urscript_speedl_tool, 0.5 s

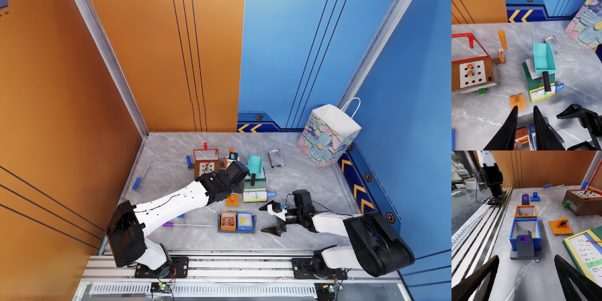R 157 808 295, -94 35 3, 4 1 100, 85. L 38 676 413, 27 72 64, 96 -13 -25, 23. Camera 879, 0 76 64, 100 0 0

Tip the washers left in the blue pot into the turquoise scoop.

speedl(in_tool([0.000, 0.001, 0.001, 0.01, -0.01, 0.00]), a=5) # right
rq_move(17) # right
speedl(in_tool([-0.003, 0.001, 0.002, 0.01, 0.00, 0.00]), a=5) # left
rq_move(190) # left
